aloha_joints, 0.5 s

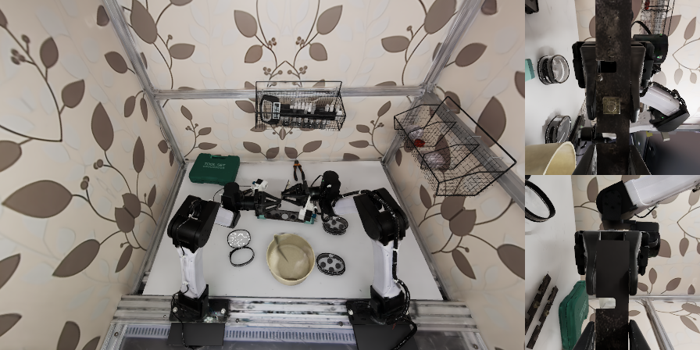R joints 18 122 63 58 -76 -91, 372 -4 177, -8 100 1, 0 -1 100, 25. L joints -18 115 49 64 72 -89, 338 25 177, -1 -100 0, 1 0 100, 24. Camera -145 48 887, 66 4 -75, 1 -100 -4
[-0.320, 2.004, 0.856, 1.112, 1.263, -1.558, 0.26, 0.314, 2.136, 1.100, 1.007, -1.330, -1.583, 0.26]

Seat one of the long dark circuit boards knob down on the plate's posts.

[-0.321, 2.003, 0.855, 1.111, 1.263, -1.556, 0.69, 0.316, 2.132, 1.094, 1.010, -1.328, -1.583, 0.19]
